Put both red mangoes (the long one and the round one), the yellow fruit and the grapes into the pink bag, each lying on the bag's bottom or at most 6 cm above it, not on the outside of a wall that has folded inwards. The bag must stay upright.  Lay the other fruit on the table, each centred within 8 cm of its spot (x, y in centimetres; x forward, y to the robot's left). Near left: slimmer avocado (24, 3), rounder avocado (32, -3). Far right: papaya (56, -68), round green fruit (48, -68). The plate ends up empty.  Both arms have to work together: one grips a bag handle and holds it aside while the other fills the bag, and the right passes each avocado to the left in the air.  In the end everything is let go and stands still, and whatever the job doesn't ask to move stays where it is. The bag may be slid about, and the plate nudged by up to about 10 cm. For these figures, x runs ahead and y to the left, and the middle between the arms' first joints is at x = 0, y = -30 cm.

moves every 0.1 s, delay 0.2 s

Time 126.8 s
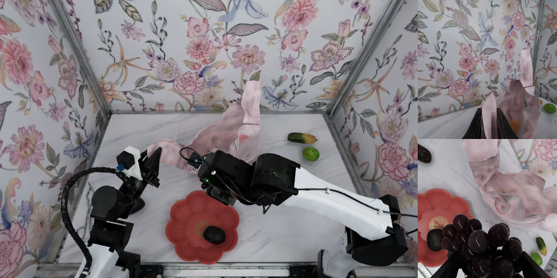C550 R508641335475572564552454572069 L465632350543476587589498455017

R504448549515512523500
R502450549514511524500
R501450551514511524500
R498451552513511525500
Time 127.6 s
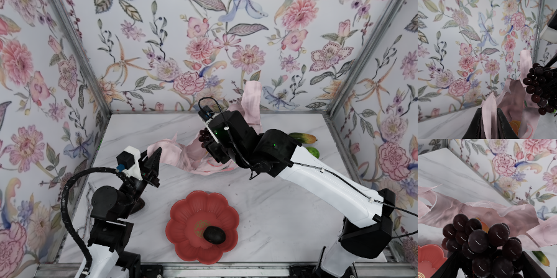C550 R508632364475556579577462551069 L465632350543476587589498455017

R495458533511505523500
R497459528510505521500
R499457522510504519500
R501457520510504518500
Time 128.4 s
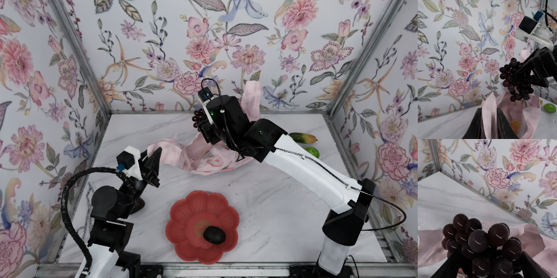C550 R503631377472549583585472544069 L465632350543476587589498455017

R504459517509504516500
R505460514510503515500
R505459511510503514500
R507460509509503513500
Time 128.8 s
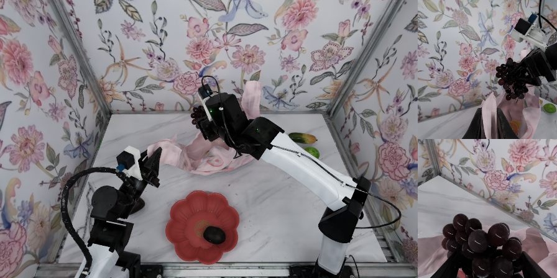C550 R502631380472547583587475543069 L465632350543476587589498455017

R508462508509503512500
R508462508508503512500
R508462507508503512500
R507464506508502511500
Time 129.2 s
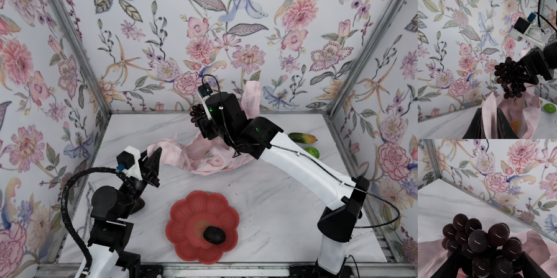C550 R502630381471546584587476543069 L465632350543476587589498455017

R505470503507501509500
R504477499505500506500
R504482497504500504500
R504487496502500503500
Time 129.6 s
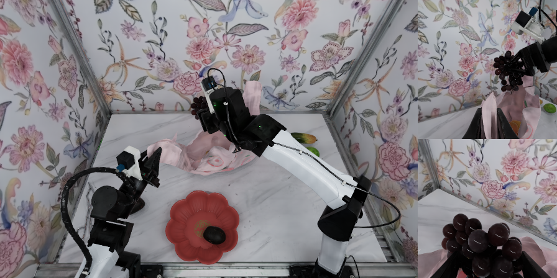C550 R502625384470540587590481540069 L465632350543476587589498455017

R502493497
hold
R499504500
R499506501
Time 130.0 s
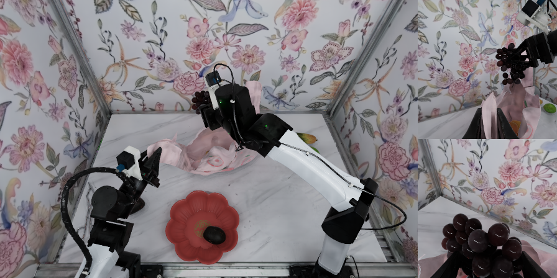C550 R504620383469536588590483539069 L465632350543476587589498455017

R499505501
R499505500
R499505500
R499506500
R499506501
R499506501
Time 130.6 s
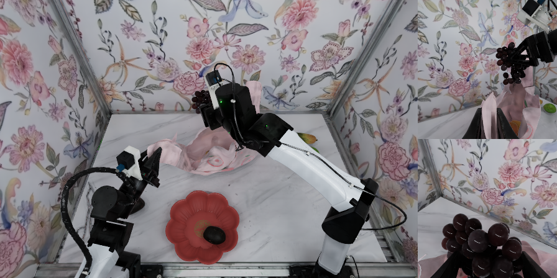C550 R504620383469536588590483539069 L465632350543476587589498455017

R499505501
R498504501
R498504501
R498504501
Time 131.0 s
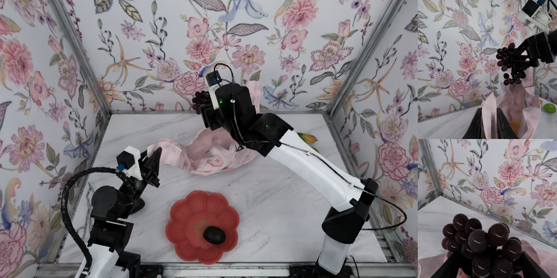C550 R504620382469536588590483539069 L465632350543476587589498455017

R498504501
R499503501
R499502501
hold
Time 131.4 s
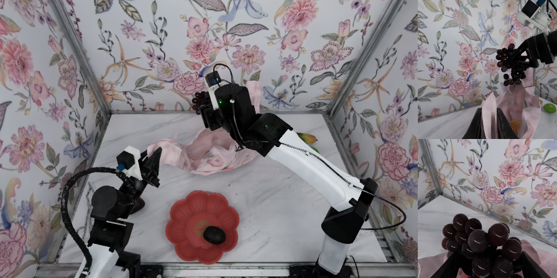C550 R503621383469537588590482539069 L465632350543476587589498455017

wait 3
R500508500
R501517499
R501526499
R503523497
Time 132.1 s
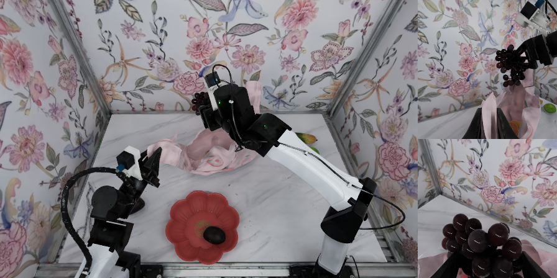C550 R503625383470538587590482540069 L465632350543476587589498455017

R505510496504500504500
R505503496506500506500
R505503496506500507500
R505506495506500506500
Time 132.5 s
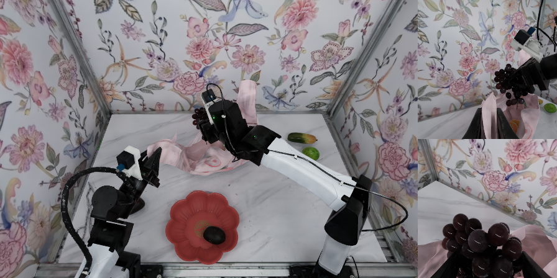C550 R503639383471543586589479540069 L464633350543476587589497455017

R505507492505500506500
R506506489505500506500
R507503486505500506500
R508500483505500506500
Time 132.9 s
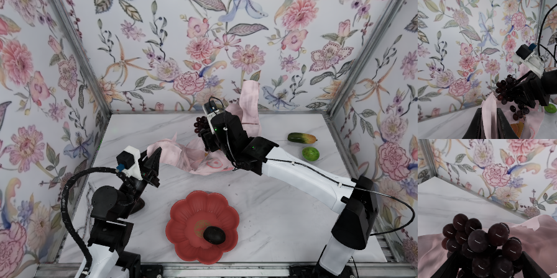C550 R504648381471543586589479540069 L464632350543475587589497455017

R506496478504500505500
R506494474502500504500
R507494471500500503500
R509497470499500501500
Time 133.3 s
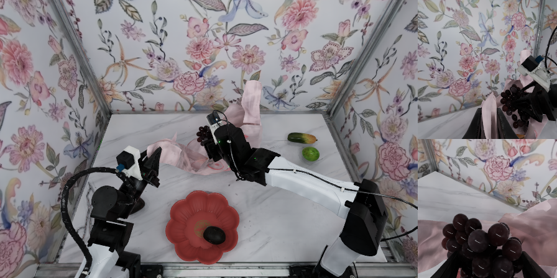C550 R506653376470543585589480542069 L464632350543475587589497455017

R512501469497501500500
R513505468496501498500
R512509473494499495500
R510511477492497492500
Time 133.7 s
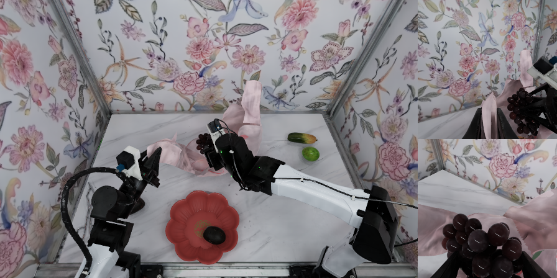C550 R506654368468545583588482544069 L464632350543475587589497455017

R506513485489495488500
R501513487486491486500
R495510491484489485500
R495518492482487482500
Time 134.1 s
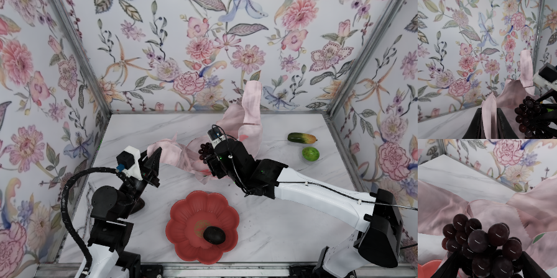C550 R507656363469555577585480549069 L465632350543475587589497455017

R497526491481486478500
R500529490480485477500
R501530493483481478500
R501531497486478480500
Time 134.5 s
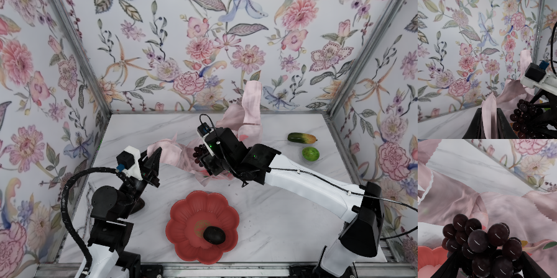C550 R502659363469570564575477562069 L465632350543475587589497455017

R502531500489475482500
R499530503490474483500
R496528505492472484500
R494527506493471485500
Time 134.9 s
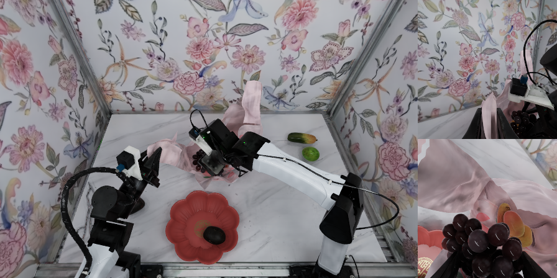C550 R501667365471582549558475577069 L465632350543475587589497455017

R496529511498471486500
R497531515501471486500
R498532519504471486500
R495530524507472486500
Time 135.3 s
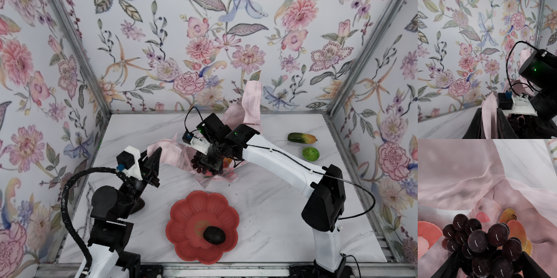C550 R499676371471587539535471589069 L465632350544475587589498455017

R500531524508474483500
R505529523509477481500
R506521514507483485500
R507519511507486486500
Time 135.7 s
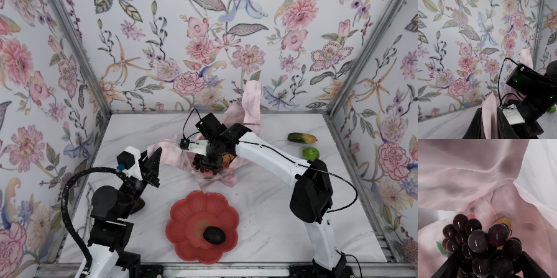C550 R499684380474588539511462592069 L465633350543476587589498455017

R506518509507489487500
R506519510506491487500
R507522509505492487500
R507520506503494489500
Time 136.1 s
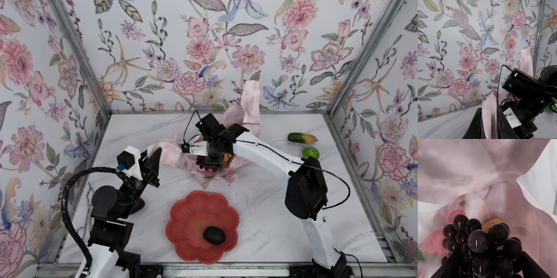C550 R500688384478587543497455589069 L464633350543476587589498455017

R507517504503495491500
R507516502502496492500
R507518502502497492500
R507519502501497492500
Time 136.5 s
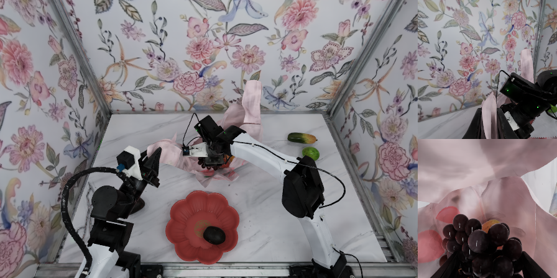C550 R501691386482587546491452587069 L464633350543476587589498455017

R507520502501498492500
R507520501501498493500
R506517499500498494500
R506514498499498494500
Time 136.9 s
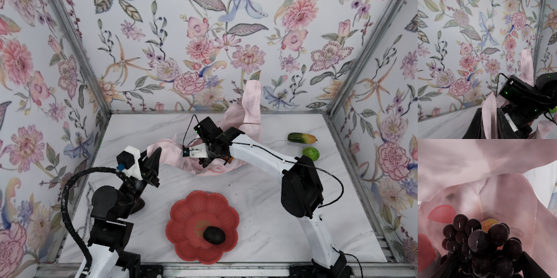C550 R501693388484586548489450586069 L464633350543476587589497455017

R505511498499498495500
R505510498499498495500
R505509497499498496500
R505509497499499496500
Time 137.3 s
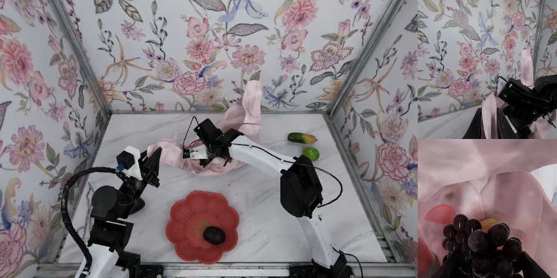C550 R501694388485586548488450586069 L464633350543476587589497455017

R504508497499499497500
R503506497
R502505497
R502505497
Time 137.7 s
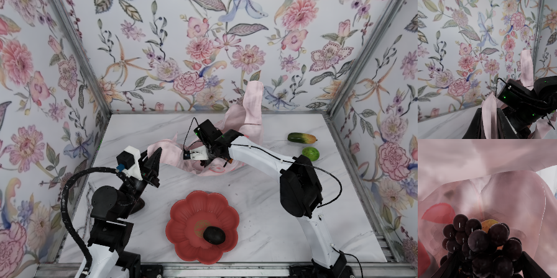C550 R502695388486586549486449585069 L465632350544476587589497454017

R502504497
R502504497
R503504497
R502504497
R502504497
R502504496
R502504496
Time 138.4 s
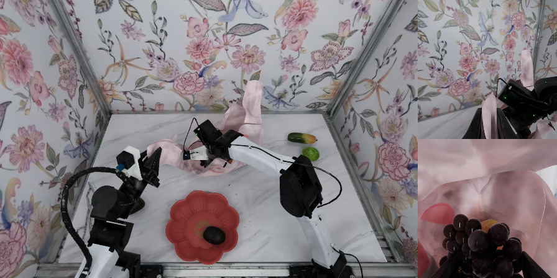C550 R502695388486586549485449585069 L464633350543476587589497455016

R502503497
R502503497
R502502497
R502502498
R502502497498500499527
R502502498498501499527
R501501499499501500517
R499499502 L502499499
R498498504 L502499498
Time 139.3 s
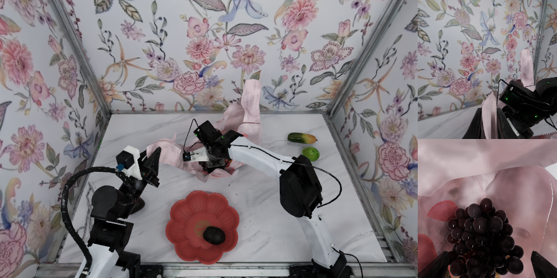C550 R503696387488587547484452586094 L464633351542476588590497456017

R498498504 L502499498
R500487498499500503500 L502499498
R501477493497499504500 L502499498
R503458486496497505500 L502499498
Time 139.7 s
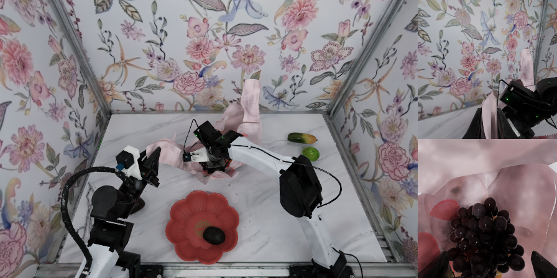C550 R503696386488588547484452586094 L464633351542476588590497456016

R505438482497496507500 L502499499
R507420481501494508500
R505425488504495509500 L498501502
R505418490508493508500 L497502503
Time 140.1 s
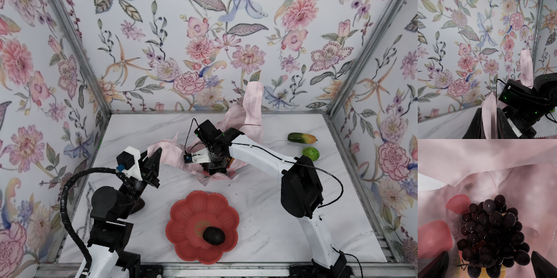C550 R505692381489592539482460590094 L465632350545475586588498453016

R506418491510492507500 L497502503
R509414489511491506500 L497501502
R506427491510492506500 L498502502
R507423490511492507500 L498502502
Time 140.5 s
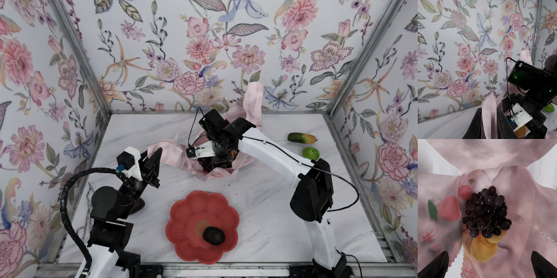C550 R508676378485590541479457588094 L465632350545475586588498453016

R508421489512491507500 L498501502
R512417482512491507500 L498501502
R510430484510493507500 L498501502
R513429477510494507500 L499501501
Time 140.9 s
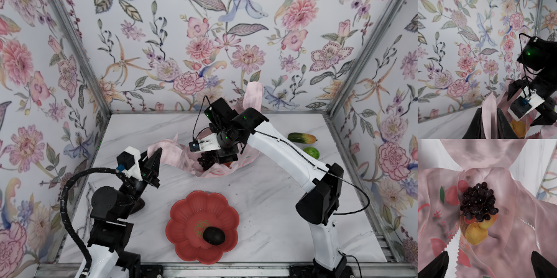C550 R510661375481587545475452584094 L465632350544475586589498454016

R517440471508495505500
R520447464506496505500
R521451461506496504500
R527463462505497504500
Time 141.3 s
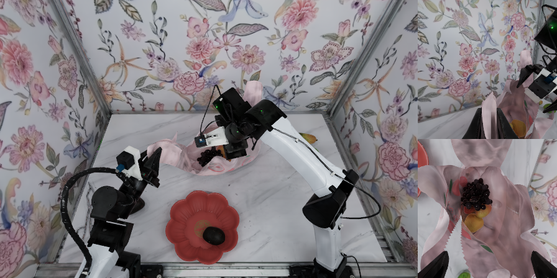C550 R515649369478586546474449582094 L464632350543475587589498455016

R531475466505498503500
R534485468504499503500
R522481480506499505500
R515483480505500507500
